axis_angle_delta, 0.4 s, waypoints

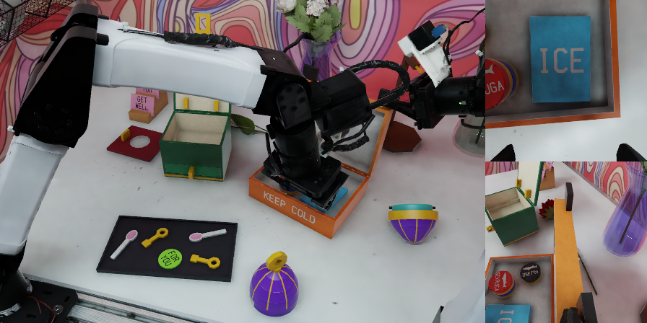R 402 -214 206, 40 82 -41, 90 -45 0, 0. L 258 -109 93, 30 -16 -94, -45 -89 1, 69. Camera -243 -130 566, 74 20 -64, 26 -97 0

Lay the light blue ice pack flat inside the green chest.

right position: -0.1 0.0 0.0; rotation: 0.98 -0.13 0.12 0.3
left position: 2.5 -1.2 -2.2; rotation: -0.95 0.13 0.27 0.4; gripper: 7.0
